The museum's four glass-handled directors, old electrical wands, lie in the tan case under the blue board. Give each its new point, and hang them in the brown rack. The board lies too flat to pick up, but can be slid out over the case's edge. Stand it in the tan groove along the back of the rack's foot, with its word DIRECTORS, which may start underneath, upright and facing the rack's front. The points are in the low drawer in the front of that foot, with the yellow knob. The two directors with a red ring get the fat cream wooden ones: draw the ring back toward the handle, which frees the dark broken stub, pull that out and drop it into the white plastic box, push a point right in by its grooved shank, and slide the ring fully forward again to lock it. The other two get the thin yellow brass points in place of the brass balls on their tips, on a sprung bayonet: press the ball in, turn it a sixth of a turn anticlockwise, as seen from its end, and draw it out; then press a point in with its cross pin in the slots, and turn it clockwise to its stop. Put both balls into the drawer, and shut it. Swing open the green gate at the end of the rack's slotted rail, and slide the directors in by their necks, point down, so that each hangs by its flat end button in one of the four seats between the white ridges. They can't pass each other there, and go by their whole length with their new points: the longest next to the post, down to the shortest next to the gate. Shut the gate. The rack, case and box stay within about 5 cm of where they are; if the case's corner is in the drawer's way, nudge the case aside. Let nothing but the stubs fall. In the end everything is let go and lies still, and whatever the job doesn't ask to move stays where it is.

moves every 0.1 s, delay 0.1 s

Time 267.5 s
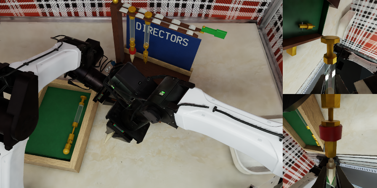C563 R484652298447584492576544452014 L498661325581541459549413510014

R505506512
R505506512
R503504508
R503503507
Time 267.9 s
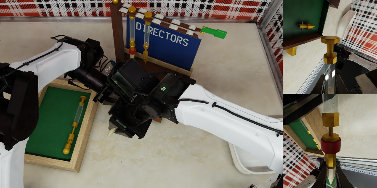C563 R486653302447584493576544451014 L498662325581541459549413510014

R503503507
R503504508
R503504508
R504504509
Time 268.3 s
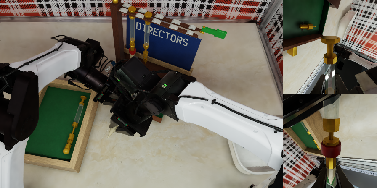C563 R486654303446583491576544452014 L498662325581542459549414510014

R503503508 L501498499
R503502508 L501498499
R503502508502502498500 L500498499
R503502508502502498500 L500498499
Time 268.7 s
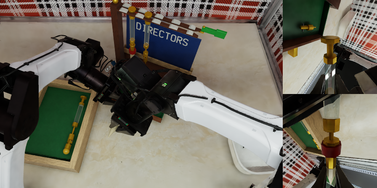C563 R486654303445583490576544453014 L498662326581542459549413509014

R503502508502502498500 L500498499
R503502508502502498500 L500498499
R503502508502502498500 L500498499
R503502507502502498500 L500498499
R503502507501502498500 L500498498
R503502506501502498500 L500498498
R503502506 L500498498
R503502505 L500498498
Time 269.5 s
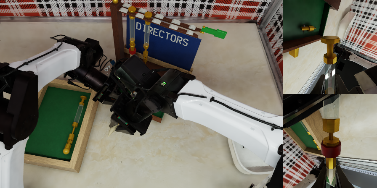C563 R486654303446583490576544453014 L498662326581542460549413509014

R503501505 L500498498
R501500501 L500498497
R500499497 L500498498
R500499497 L500498498
R500499498 L500498498
R500499498502502499523 L500498498
R500499498502501499523 L500498498
R498498495500500500514
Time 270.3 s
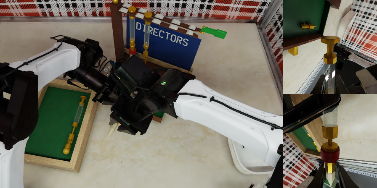C563 R488655306449586495576543452035 L497661324581541458550415514014

R494496488497498502500 L502501505504500499490
R493495487497498503500 L502502506505500499490
R494495488497498503500 L502502506505500499490
R495495489497497503500 L502501505505500499490
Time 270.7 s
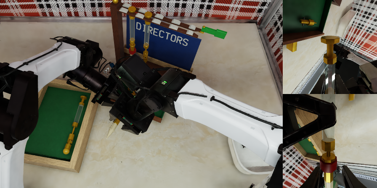C563 R488655306449586496576543451036 L497661324581541458550415514014

R496496491498498503500 L502501504504500499490
R501499501504502499500 L501501502
R504502509510505495500
R507504517515508492500
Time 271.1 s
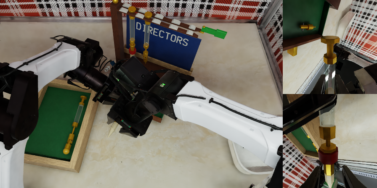C563 R487656304449586494576542451036 L498662326582541460549413511014

R509505524518510490500
R511505527519512489500 L499500498
R512506529520513488500
R510503523515510491500
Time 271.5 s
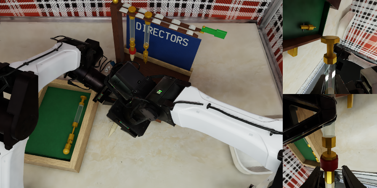C563 R488658309457590511577543452036 L498662326582541460549413511014

R508501517511507494500
R507500512507505497500
R506500509505503498500
R505500507503502498500
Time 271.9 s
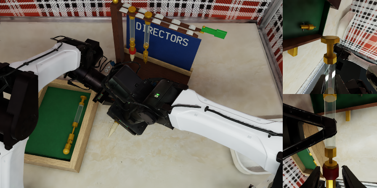C563 R489658311461590519576543451036 L498662326582541460549413511014

R504498506503502498500
R503497505503502499500
R502497504
R501497503501501500495
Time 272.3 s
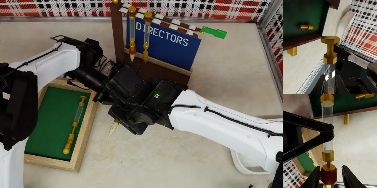C563 R490659313463590522576543451036 L498662326582541460549413511014

R500498501501500500495
R499498501500500501492
R499498501500500501492
R499498500500500501492
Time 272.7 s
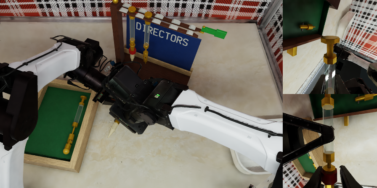C563 R490658313463590523576544451026 L498662326582541460549413511014

R500499499499500500492
R501500499499500500492
R501499499499500500495
R501499498499500500495
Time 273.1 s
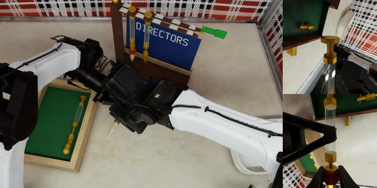C563 R490658313463590523576544452024 L498662325582541460549413511014

R497497492499499500506
R495495486
R493493482
R491492478 L499501502
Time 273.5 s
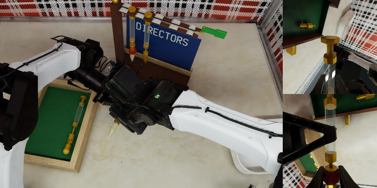C563 R490658312462590523575544451024 L498661325582541459549413511014

R490491476 L500501502
R489491476 L500501502
R491493480 L500501502
R492494484 L500501503
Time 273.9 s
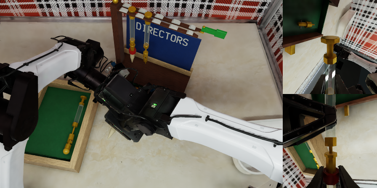C563 R488656307464590525575543450024 L498661324581541458549414511014

R492494485 L500501504
R492494486499497502500 L500501505
R492494486498497502500 L500501505
R492494486498497502500 L500501505
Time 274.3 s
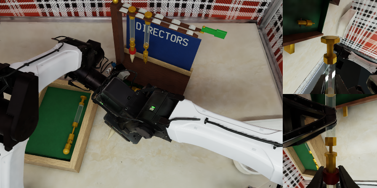C563 R488656307466590526575543450024 L498661324581541458550414511014

R492494486498497502500 L500501505
R492494486498497502500 L500501504
R495496492497497502500 L500501504
R497499498497496503500 L500501504
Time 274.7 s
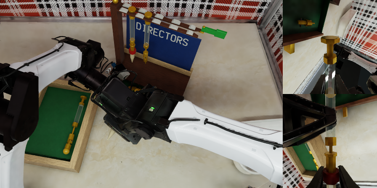C563 R488656307466590527575543450024 L498661324581541458550414512014

R497498497497496503519 L500501504
R496498497497496503519 L500501504
R496499497498497502512
R499502501 L501500495
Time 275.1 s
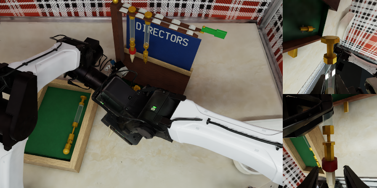C563 R487655305463590523575544450042 L498662327582542461548413509014

R499502503 L502499493497502501490
R499502503 L501499493497501501490
R500502504 L500499495
R500502504 L501500496
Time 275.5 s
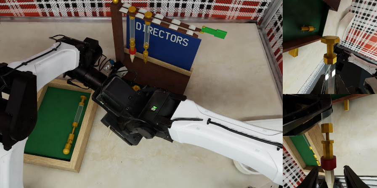C563 R487655305462590522575544451042 L498662326582542461549413510014

R503494502 L501500497
R507487500 L501500497
R510480498 L501500498
R514475496 L501500498
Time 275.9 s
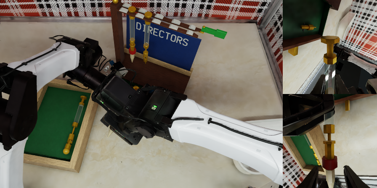C563 R487653305462590522576544452042 L498661326582541460549414511014

R512481497
R509490499
R507499499
R506503500
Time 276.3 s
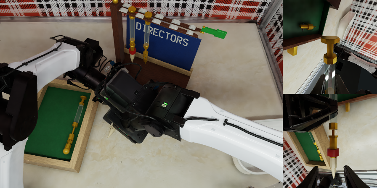C563 R489647304461589523576545452042 L498661326582541460549414511014

R504502501
R504501501
R503501501
hold
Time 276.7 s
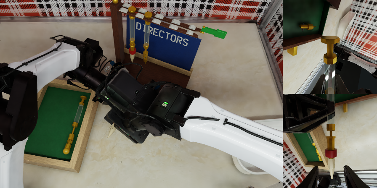C563 R490647304462590522576544452042 L498661326582541460549414511014

hold
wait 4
R513493498502498498500 L508498497506498500490
R526486497504496495500 L517496494512495501490
R532483496505496495500 L520493494516494501490
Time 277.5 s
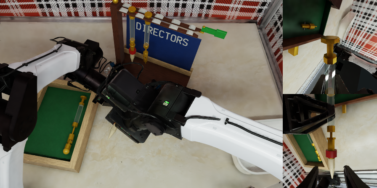C563 R492646304463590523577544453042 L498664322582543461551415512014

R540487497506494492500 L525486502521493500490
R545495498507493489500 L526486511523491499490
R548503499507493486500 L524492513522490500490
R550504499508492485500 L524492514523489500490
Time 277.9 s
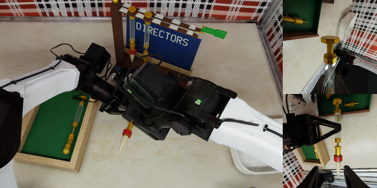C563 R502639304464589527580545460042 L504661317582548469551414502014

R550502499509491485500 L524490516524489500490
R548500500509491486500 L523486519525488499490
R548500500509491486500 L523482522526488498490
R548500501509491485500 L522480523526488498490
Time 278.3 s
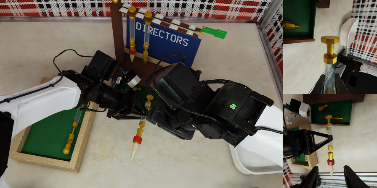C563 R519636304471590534587539471042 L511661315582556484555417491014

R548502500508491485500 L521479524526488498490
R548501500508490485500 L521478524526488497490
R548501500508490485500 L520477524527488497490
R546501500508490485500 L520476525527488497490
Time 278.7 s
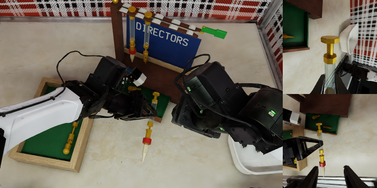C563 R532634305476589540592534479042 L516659316581559497557420482014

R546501500508489485500 L520473526527488496490
R546501500508489485500 L520470527528487496490
R544501500507489485500 L518469527528487495490
R542500499507488485500 L518467527528487495490
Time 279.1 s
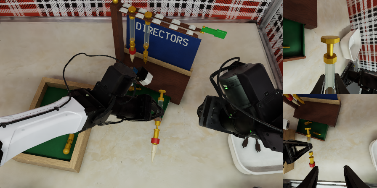C563 R547631306483586547596525489042 L520658316579560511561426472014

R541500500507488485500 L518465528528487494490
R540501499506487486500 L517463528528487494490
R538500500505486487500 L517462528529487494490
R537500500505485488500 L517460528530487494490
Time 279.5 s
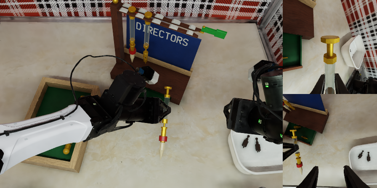C563 R565628306492583556599513496042 L525656318576559528565434463014

R534500501505484488500 L517460527530488494490
R517503501503485492500 L519457529532487494490
R501504502501486495500 L521455530534485494490
R491506503500489499500 L523453532536484494490
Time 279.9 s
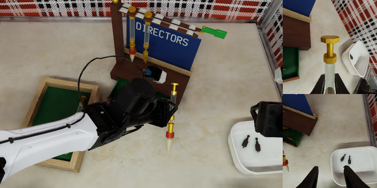C563 R575626305496580560600502504042 L530651320573552543568444453014

R493506503499493500500 L526452534537483494490
R494506503499496501500 L526450536537482494490
R495505504499497501500 L526445537538481493490
R496504504 L525440537538481493490
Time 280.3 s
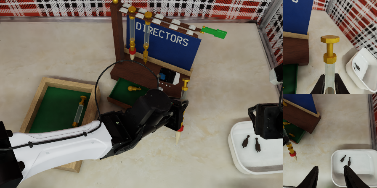C563 R574627305494580559600502508042 L537648322569543558573458445014

R497502504 L524438536537481493490
R498501504 L524436536536480494490
R500500502 L523436536535479495490
L523436536533479496490
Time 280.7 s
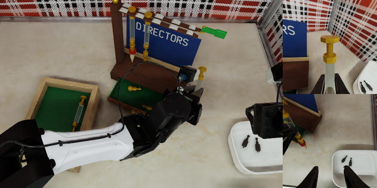C563 R573628306492581559599502510042 L548639330561524576579480443014

L522438535531478497490
L512448528525481496490
L509455527522482497490
L508462527521483498490
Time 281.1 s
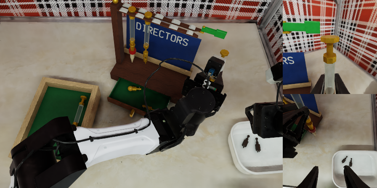C563 R573628306492580559599503510042 L556629337552508585586497449014

L507476531517485496490
L501492531513488495490
L484499529508490494490
L475495528507492492490
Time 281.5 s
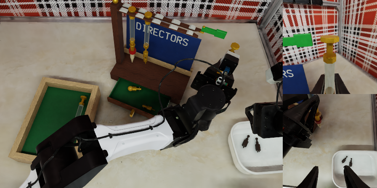C563 R573628306492580559599503510042 L561629342547501588588505453014

L468486528506492490490
L473481522506493490490
L477474516507495489490
L481466511508496488490
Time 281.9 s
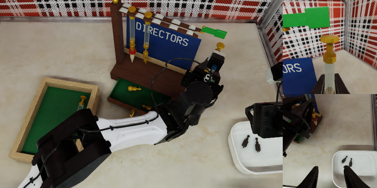C563 R573628306492580559599502510042 L554636349543504590590508457014

L480464511508497488490
L481461510508496488490
L481457511508496487490
L483454510508495486490
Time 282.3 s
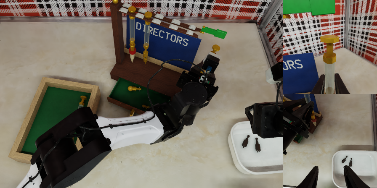C563 R573628306492580559599502510042 L553639349544505590589509456014

L486453507508496486490
L487454506508496487490
L487456506508495487490
L487457506508495487490
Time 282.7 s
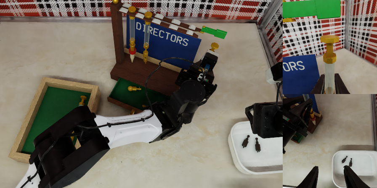C563 R573628306492580559599502510042 L552638350544504590589508455014

L485461507507495488490
L484469508506496490490
L487480507504497493490
L490490506503498496490
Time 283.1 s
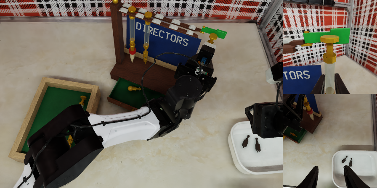C563 R573628306492580559599502510042 L549629352543496590590503457014

L492496504502498497490
L495497502502499497490
L496495501502499497490
L497492501502499497490
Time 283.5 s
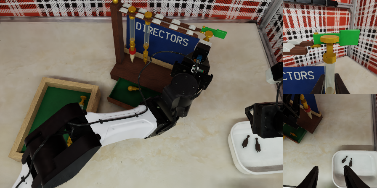C563 R573628306492580559599502510042 L547629353541496591591503459014

L498492501502499497490
L498492500502499497490
L498493501502499497490
L498493501502499497490
L498494501502499498490
L499497500
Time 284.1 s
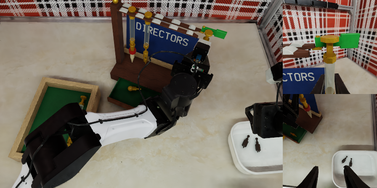C563 R573628306492580559599502510042 L547628353541494591591502459014

hold
hold
hold
L500502500
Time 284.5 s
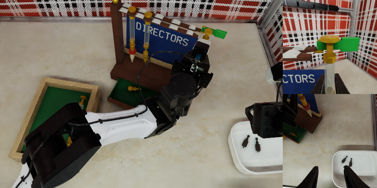C563 R573628306492581559599502510042 L547627353540492591591501460014

hold
L501502500
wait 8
L499504502
L497506504498501500490
L494506505
L492506506
L494506504
L494501502
L495497500
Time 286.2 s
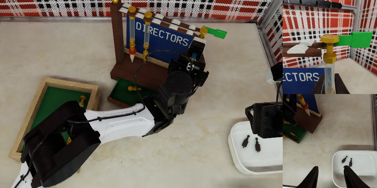C563 R573628306492581559599502510042 L544629355539494592592502461014

L495496500
L494495501
L494495502
L495497501
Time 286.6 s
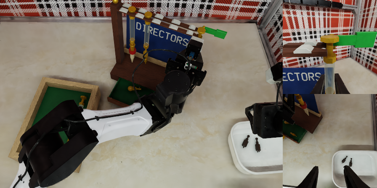C563 R573628306492581559599502510042 L543629356539494592592502461014

L497498500
L499498499
L499497499
L499497499
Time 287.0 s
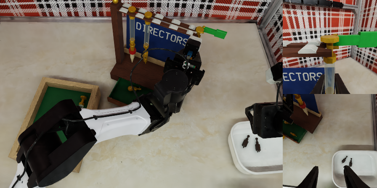C563 R573628306492581559599502510042 L542629356539495592592502461014

L499497499
L499496499
L500496499
L501497499
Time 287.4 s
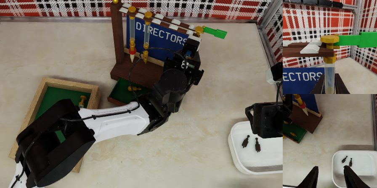C563 R573628306492581559599502510042 L542628356540494591591501460014

hold
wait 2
L496501502
L492501505
L486501508
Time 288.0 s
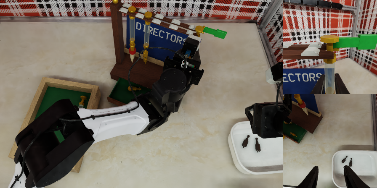C563 R573628306492581559599502510042 L542628356541494591591501459014

L482499510
L476496512
L470496515
L477496512
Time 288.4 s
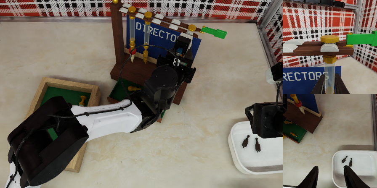C563 R573628306492581559599502510042 L535629359541495591591501459014

L480497511
L483498509
L481500510
L485499508
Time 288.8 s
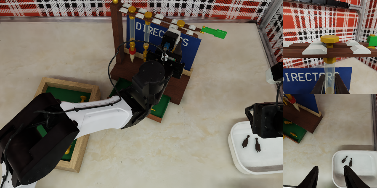C563 R573628306492581559599502510042 L529629362542495591591501458014

L487498507
L488499507
L488499507
L488499507
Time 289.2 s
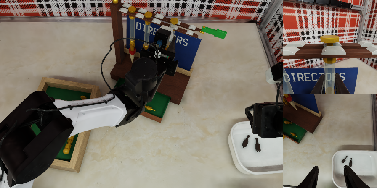C563 R573628306492581559599502510042 L526628363542495591591501458014

L491500505
L490500506
L490500506
L490500506
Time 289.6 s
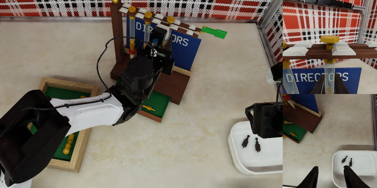C563 R573628306492581559599502510042 L524628364542495590591501458014

L492500505
L494500504
L495500504
L495500504
